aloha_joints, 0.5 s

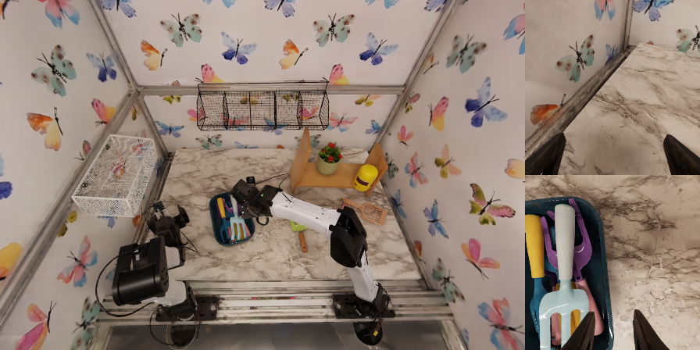R joints 57 122 108 -53 19 41, 321 81 135, 46 13 -88, 19 -98 -5, 35. L joints 16 85 11 56 -10 -5, 325 425 101, 85 43 -30, 45 -89 2, 93. Camera -110 51 902, 62 -1 -79, -1 -100 0
[0.276, 1.491, 0.200, 0.984, -0.182, -0.092, 1.00, 0.990, 2.128, 1.880, -0.926, 0.336, 0.722, 0.38]

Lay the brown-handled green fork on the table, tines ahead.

[0.276, 1.491, 0.200, 0.984, -0.182, -0.092, 1.00, 0.951, 1.879, 1.623, -0.907, 0.330, 0.722, 0.39]
